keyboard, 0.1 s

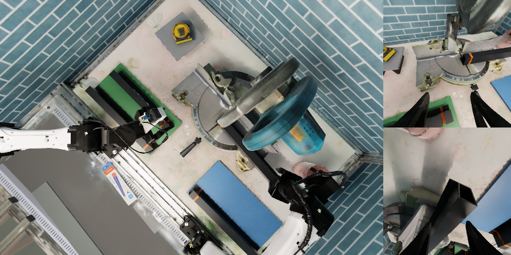R 306 758 -148, -2 98 18, -41 16 -90, 53. L -88 683 61, 80 48 36, 45 -7 -89, 64. Camera 909, 0 100 5, 100 0 0

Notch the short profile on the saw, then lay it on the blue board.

R> f1 k1 e5 j2 L> w1 x1
